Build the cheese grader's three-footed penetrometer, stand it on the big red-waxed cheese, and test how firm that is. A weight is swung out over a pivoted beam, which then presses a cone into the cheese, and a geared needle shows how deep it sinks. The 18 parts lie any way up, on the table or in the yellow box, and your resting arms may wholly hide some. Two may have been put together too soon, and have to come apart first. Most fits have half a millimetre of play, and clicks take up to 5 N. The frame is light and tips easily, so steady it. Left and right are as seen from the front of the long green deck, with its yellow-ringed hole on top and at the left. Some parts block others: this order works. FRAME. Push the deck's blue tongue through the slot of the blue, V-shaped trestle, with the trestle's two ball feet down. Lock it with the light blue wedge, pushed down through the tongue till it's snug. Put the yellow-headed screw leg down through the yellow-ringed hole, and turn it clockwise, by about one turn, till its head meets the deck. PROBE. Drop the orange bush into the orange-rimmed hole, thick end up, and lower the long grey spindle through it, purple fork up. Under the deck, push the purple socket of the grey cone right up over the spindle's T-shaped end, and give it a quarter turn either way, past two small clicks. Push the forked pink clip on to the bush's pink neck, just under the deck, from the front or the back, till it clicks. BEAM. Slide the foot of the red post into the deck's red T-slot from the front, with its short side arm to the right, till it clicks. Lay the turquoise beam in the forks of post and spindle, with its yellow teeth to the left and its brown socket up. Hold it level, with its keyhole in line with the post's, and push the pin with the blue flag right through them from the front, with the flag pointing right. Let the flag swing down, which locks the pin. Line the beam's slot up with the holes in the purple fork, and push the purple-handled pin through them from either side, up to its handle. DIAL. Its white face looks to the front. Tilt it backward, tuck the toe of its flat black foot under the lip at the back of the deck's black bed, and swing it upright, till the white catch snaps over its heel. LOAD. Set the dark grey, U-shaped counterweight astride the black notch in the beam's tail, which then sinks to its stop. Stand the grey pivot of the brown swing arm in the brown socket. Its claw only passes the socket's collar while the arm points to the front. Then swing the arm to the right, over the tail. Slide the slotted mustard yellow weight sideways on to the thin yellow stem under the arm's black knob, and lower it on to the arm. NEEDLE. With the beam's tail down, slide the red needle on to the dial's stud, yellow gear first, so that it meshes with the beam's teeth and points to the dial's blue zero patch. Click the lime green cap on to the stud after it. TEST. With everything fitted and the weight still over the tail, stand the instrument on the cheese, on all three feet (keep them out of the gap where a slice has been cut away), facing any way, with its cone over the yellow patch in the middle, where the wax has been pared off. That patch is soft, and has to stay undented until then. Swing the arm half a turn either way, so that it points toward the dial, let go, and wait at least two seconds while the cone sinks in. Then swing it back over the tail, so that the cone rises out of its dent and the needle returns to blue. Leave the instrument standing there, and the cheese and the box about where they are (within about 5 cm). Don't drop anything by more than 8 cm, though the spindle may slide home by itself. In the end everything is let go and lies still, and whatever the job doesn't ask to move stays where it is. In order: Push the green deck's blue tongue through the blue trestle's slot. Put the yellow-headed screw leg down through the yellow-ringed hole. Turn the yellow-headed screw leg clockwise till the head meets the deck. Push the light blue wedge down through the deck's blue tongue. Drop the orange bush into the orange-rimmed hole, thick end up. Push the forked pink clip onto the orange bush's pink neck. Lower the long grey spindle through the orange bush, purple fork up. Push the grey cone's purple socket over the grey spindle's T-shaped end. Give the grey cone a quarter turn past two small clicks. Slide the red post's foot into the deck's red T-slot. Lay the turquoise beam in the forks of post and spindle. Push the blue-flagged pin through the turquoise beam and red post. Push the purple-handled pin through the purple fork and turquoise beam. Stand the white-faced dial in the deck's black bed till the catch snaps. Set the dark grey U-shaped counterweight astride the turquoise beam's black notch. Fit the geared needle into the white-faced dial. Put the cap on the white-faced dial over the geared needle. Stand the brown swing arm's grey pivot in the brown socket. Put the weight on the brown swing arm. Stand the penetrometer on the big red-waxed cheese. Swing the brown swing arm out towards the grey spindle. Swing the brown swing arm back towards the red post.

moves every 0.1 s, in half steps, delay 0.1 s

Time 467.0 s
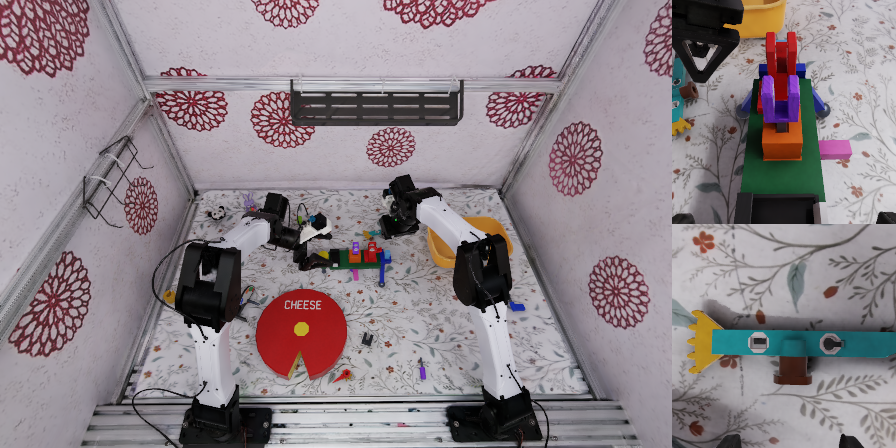C551 R545710411484593532595506529046 L498693382588547503503501400085

R503506505
R502506500
R500508498
R501506496
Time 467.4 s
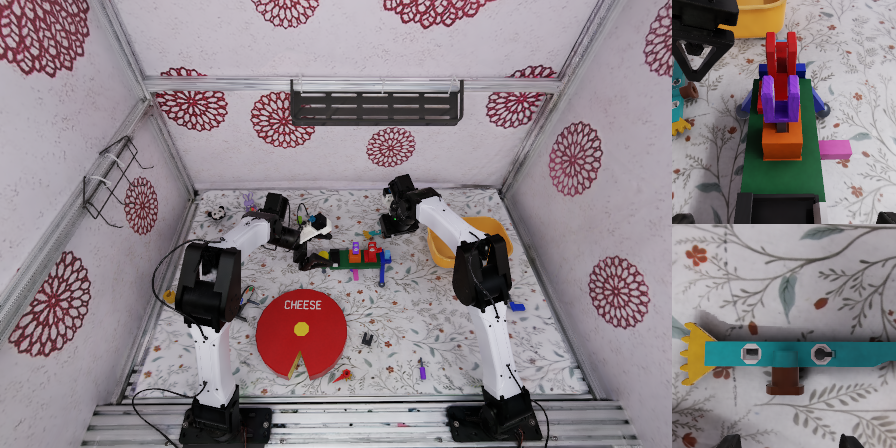C551 R545710413486593534596504528046 L498693382588547503503501400085

R499504496
hold
hold
hold
